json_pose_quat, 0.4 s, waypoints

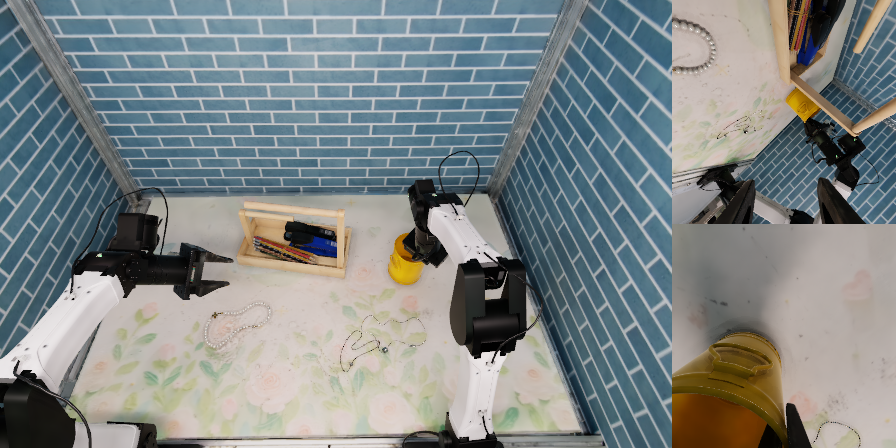R 420 -297 100, 16 -16 -97, -71 -70 0, 5. L 317 164 212, 33 -75 -57, 72 -19 67, 43. Camera -123 -66 884, 65 -1 -76, -1 -100 0
{"right": {"position": [0.420, -0.297, 0.100], "rotation": [0.043, 0.916, -0.383, 0.108], "gripper": 0.005}, "left": {"position": [0.317, 0.164, 0.212], "rotation": [0.461, 0.770, 0.439, -0.048], "gripper": 0.043}}

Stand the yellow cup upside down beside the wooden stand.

{"right": {"position": [0.414, -0.290, 0.135], "rotation": [0.040, 0.916, -0.383, 0.111], "gripper": 0.000}, "left": {"position": [0.329, 0.171, 0.226], "rotation": [0.468, 0.788, 0.397, -0.053], "gripper": 0.093}}
